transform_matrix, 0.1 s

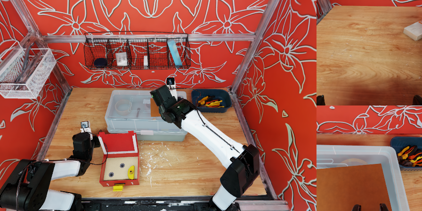R 396 -118 281, 81 -15 -56, -10 -99 12, 18. L 353 308 80, 89 20 -40, 19 -98 -8, 96. Camera -132 -56 877, 64 1 -76, 0 -100 -1
right matrix: 0.574 -0.104 0.812 0.396 0.038 -0.987 -0.154 -0.118 0.818 0.119 -0.562 0.281; gripper: 0.018
left matrix: 0.406 0.188 0.894 0.353 0.005 -0.979 0.203 0.308 0.914 -0.078 -0.399 0.080; gripper: 0.096

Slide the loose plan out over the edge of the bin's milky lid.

right matrix: 0.568 -0.164 0.807 0.399 0.012 -0.978 -0.207 -0.084 0.823 0.127 -0.553 0.289; gripper: 0.004
